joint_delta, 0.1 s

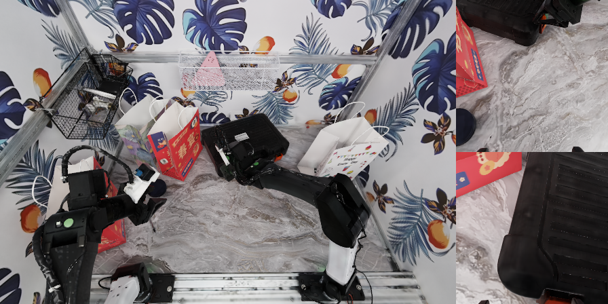R joints 44 112 81 -14 14 -1, 412 28 125, 66 30 -69, 55 -81 18, 54. L joints 11 45 58 -65 39 41, 204 240 259, 59 -51 -63, -67 -75 -2, 56. Camera -73 44 808, 63 -2 -78, -1 -100 2

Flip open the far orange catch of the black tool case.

R453506540357446603501 L356457355740431580501
